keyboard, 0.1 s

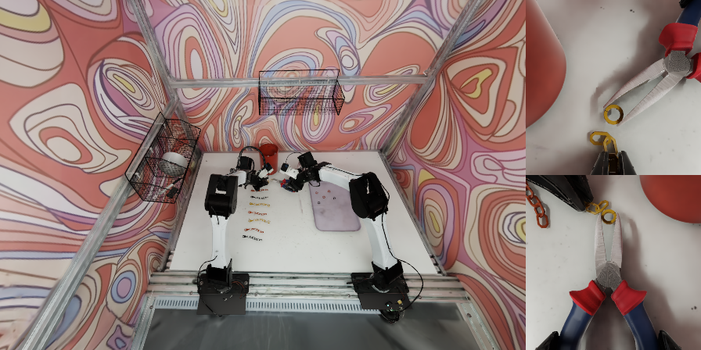R 108 846 620, -55 80 26, 42 -1 91, 66. L -17 867 646, 62 71 33, 49 -1 -87, 9. Camera 880, -3 78 63, 100 4 0

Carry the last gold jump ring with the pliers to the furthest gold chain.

R> a1 w2 x6 L> x4
